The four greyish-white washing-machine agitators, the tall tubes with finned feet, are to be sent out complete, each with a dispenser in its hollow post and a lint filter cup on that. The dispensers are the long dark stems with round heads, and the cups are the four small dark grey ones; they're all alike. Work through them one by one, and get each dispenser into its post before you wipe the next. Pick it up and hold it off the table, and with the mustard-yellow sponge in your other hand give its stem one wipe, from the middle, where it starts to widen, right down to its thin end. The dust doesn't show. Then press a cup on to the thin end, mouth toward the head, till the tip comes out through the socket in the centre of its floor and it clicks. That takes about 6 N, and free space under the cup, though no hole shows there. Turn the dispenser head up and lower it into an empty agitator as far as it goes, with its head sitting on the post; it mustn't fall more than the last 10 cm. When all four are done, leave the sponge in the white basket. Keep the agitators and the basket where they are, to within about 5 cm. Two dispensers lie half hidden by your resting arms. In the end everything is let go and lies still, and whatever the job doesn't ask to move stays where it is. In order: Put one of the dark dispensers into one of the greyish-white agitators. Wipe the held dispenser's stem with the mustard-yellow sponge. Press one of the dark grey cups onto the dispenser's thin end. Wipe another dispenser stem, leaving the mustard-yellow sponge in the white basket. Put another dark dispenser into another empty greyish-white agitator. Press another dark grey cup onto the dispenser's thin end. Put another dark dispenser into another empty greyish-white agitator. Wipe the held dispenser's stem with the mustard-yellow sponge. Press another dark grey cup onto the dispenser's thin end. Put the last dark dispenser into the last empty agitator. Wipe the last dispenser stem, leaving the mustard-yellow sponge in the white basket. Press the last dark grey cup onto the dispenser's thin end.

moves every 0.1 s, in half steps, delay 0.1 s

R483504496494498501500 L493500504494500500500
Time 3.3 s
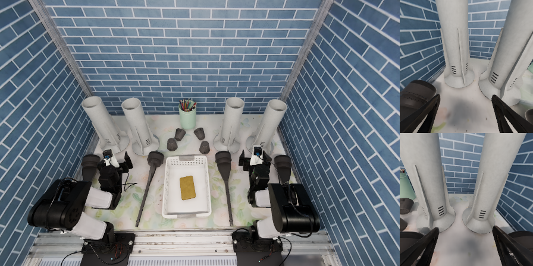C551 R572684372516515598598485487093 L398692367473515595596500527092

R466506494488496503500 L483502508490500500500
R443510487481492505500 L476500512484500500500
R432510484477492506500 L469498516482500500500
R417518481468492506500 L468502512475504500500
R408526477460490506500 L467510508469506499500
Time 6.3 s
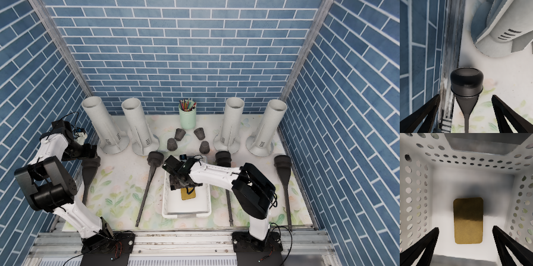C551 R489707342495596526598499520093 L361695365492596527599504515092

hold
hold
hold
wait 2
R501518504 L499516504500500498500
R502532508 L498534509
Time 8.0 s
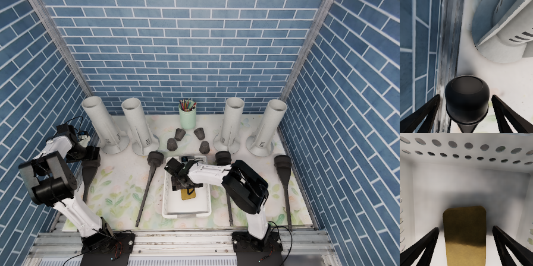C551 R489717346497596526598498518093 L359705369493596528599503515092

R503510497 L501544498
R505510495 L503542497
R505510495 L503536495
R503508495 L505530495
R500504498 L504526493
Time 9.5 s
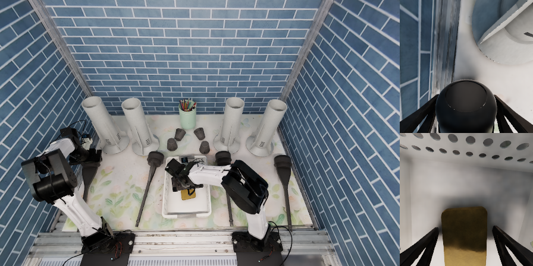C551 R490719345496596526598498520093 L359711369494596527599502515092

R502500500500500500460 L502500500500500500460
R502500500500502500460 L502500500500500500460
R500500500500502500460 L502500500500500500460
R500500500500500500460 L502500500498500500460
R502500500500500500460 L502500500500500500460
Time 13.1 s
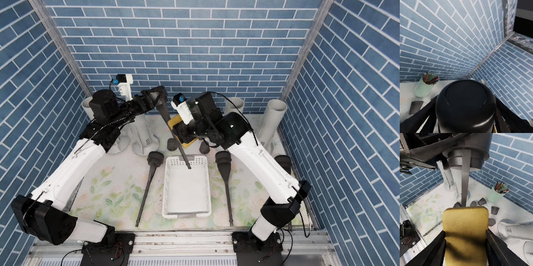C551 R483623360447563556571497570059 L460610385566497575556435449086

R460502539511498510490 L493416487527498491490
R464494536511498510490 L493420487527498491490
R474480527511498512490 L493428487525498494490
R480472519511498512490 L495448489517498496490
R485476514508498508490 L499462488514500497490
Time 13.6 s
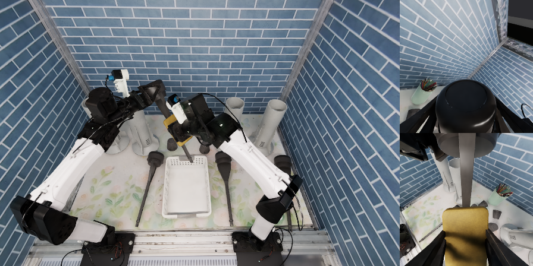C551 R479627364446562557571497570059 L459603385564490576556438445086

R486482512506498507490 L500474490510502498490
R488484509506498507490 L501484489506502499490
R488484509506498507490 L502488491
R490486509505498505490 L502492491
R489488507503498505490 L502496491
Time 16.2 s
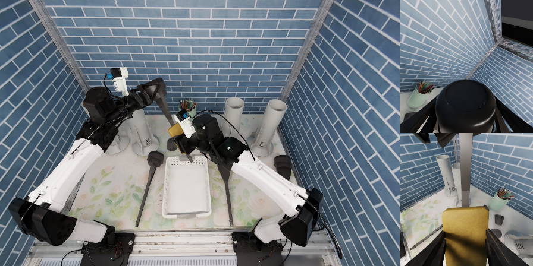C551 R484636359438548562569495572059 L460601383566488574554439442086

R555628456477504475490 L491490506503494497490
R556630453477502475490 L491490506503494497490
R558632451477502475490 L491492506503494497490
R557632449477502475490 L493496506
R557634447475502475490 L495498503
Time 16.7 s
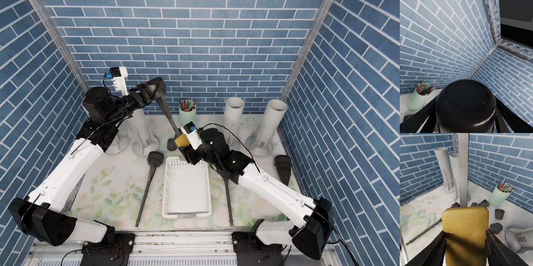C551 R490647354439547563570495571059 L460600383565486574554440441086

R557634447475502475490 L495500503
R559632446475502473490 L495502505
R560630444475502475490 L495504505
R566620440475502475490 L497506503
R569614436475502475490 L497508503
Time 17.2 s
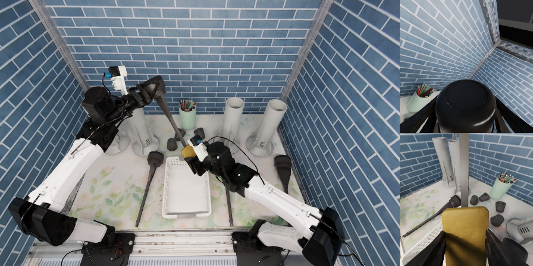C551 R496658349439548563570495571059 L460599384565484575555441440086

R572604433477502475490 L499508502
R573594430478502477490 L500514502492502502490
R562582443478502477490 L502518501493502504490
R546566460481502480490 L502520501496502507490
R533550473485502483490 L502520501497500511490
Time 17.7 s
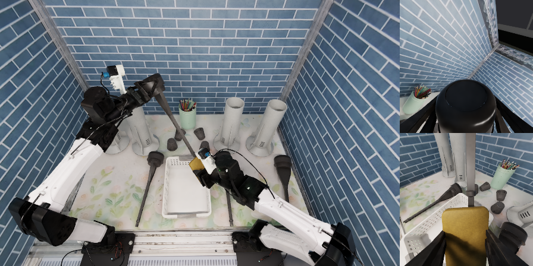C551 R503667341441554560569495572059 L459597384563482575551437442086

R528538479488504486490 L503520503499500513490
R526534481489504488490 L503522505499500513490
R527530483491504488490 L501520506501500512490
R523526484491504490490 L503516505500500510490
R517518487494502493490 L503510503500500506490
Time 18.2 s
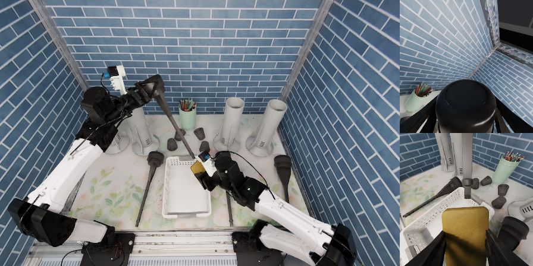C551 R505670339443559558569495572059 L459599383564485575553439442086

R511512493497502495490 L503508503
R507508496 L501504504
R502502500
R500500502
hold
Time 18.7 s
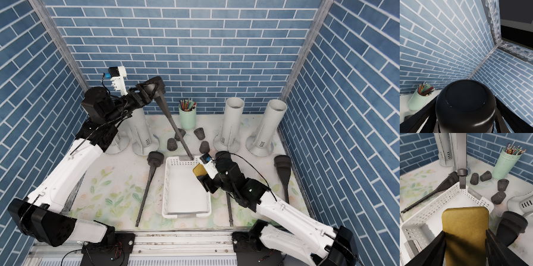C551 R506672338446561557570495572059 L459600383564486575555440442086

R498496500
R498496500
R498496500
R498496500
R498496500
R498496500
R498496500
R498496500
R498496500
hold
R499496502
hold
R521498503497502497490 L476506504498494490490
R543502506494506491490 L453516510493486481490
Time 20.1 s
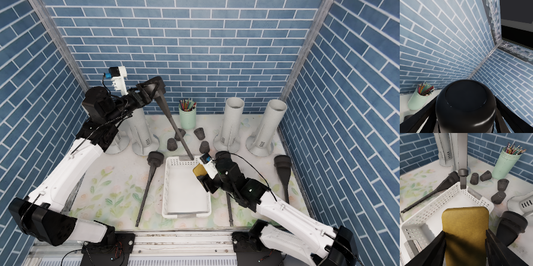C551 R506672338446561557570495572059 L460600384564486575554439442086

R573522521483510480490 L427528514488478470490
R591542535474510471490 L405538515485472463490
R603562542465510467490 L394528512487468456490
R607582540458506465490 L390518507490466453490
R611586532454500466490 L390514505492466452490
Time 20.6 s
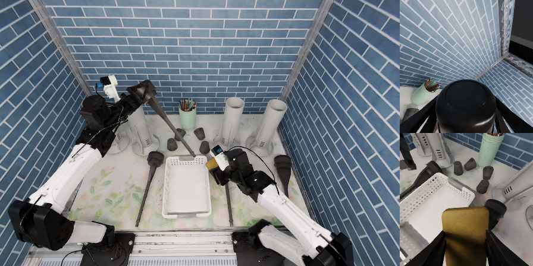C551 R526679349465575555579493560059 L445610388549484585548423458086

R613578532455498470490 L392516504494466452490
R617568531458496473490 L390520505494466450490
R619562532459494475490 L392526504494468450490
R623560529458492480490 L396526503494468452490
R622560527458492481490 L401524500497470453490
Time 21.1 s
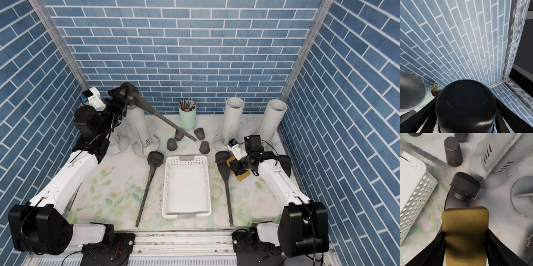C551 R552693362484592537583492555059 L426617391526481595531409473086

R598576513464490488490 L417518496501474461490
R572590499469490491490 L426516494502478465490
R537598485476490496490 L450506490502484477490
R515596486485490498490 L468502489502488485490
R504584483490492500490 L481500488502492493490
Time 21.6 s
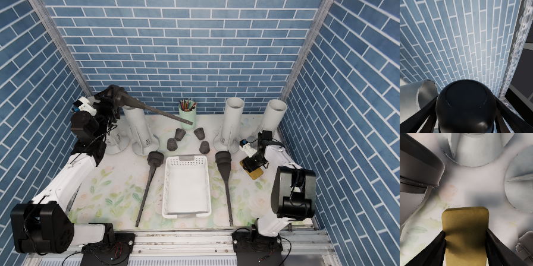C551 R567709366490597522582495556059 L416620392512479597516404477086

R500570484492494502490 L485502489501494496490
R501544489494496501490 L487504489
R500528490494498501490 L487504489
R501520485492498502490 L489502490
R499520480490498502490 L492500492
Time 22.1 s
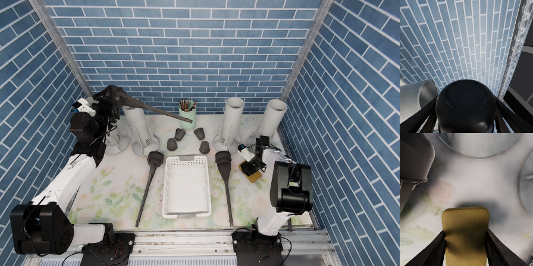C551 R567715367490597524582494557059 L415620391510478597515404477086

R500522475488498503490 L495498495
R498522474486498503490
R498520476488498503490
R499514480490498502490
R498508484494500501490
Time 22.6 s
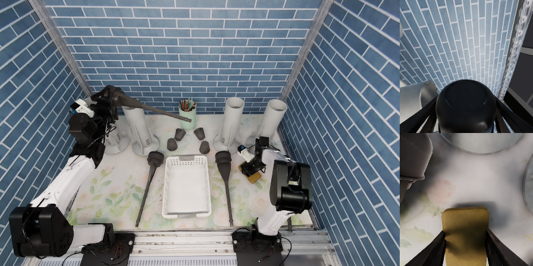C551 R567717365490597521581495558059 L414620390509478597515404477086

R498502490
R497502495
R498500499
hold
hold
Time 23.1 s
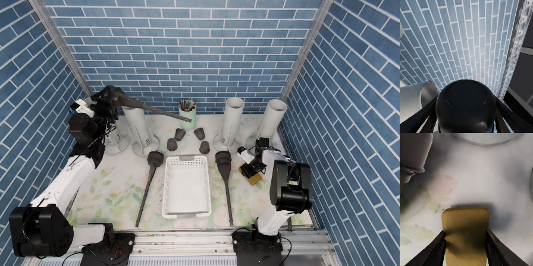C551 R567718364490597520581496558059 L414620390509478597515404477086

R498498500500500502528
R498498500500500502528
R498498500500500502524
hold
hold
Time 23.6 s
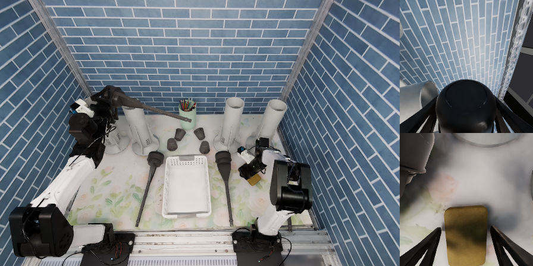C551 R567718364489597520581497559085 L414620390509478597515404477086

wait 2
R502470501
R502440501
R500394506
R499356511
R453368526507500502500
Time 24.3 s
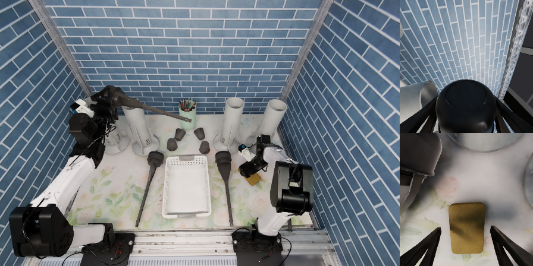C551 R567707366489597520581497558085 L414620390509478597515404477086

R409398531503502505500
R366444533497506505500
R353468538494514501500
R362482551497524497500
R369484561500532494500
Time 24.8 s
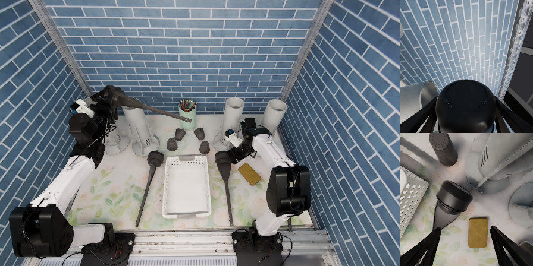C551 R542693373485597521580499560085 L414620390509478597515404477086

R379486577507536496500
R384488588511538501500
R405510591511536503500
R419528590510532506500
R446546575509524504500
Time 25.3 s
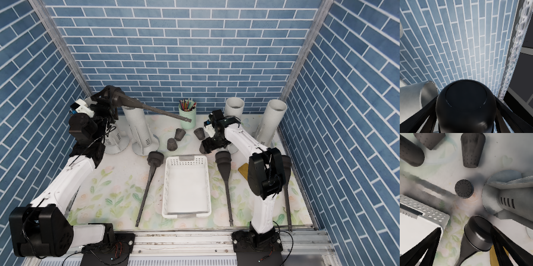C551 R518695387488596524588500548085 L414620390509478597515404477086

R462552565511518503500
R479530547513512501500
R484506537515508501500
R486492528513504501500
R487492524512502499500
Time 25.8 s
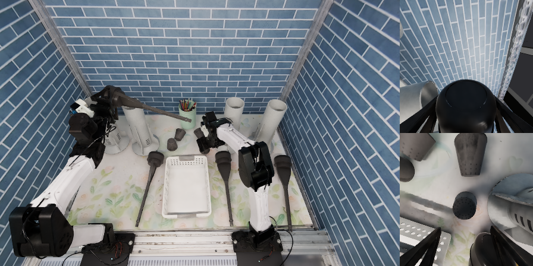C551 R515702393488596525591501541085 L414620390509478597515404477086

R489492521510502500500
R489492521510502498500
R492494516508502498500
R495496514506500499500
R500498508
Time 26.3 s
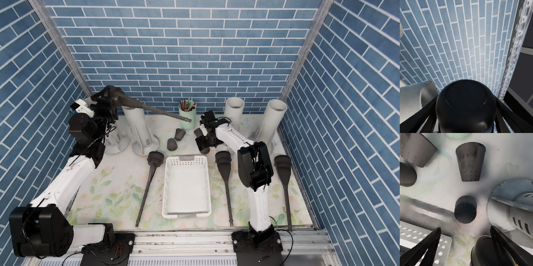C551 R514701395488595528591499541085 L414620390509478597515404477086

R501500504
hold
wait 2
R497514505
R494526510
R491540515
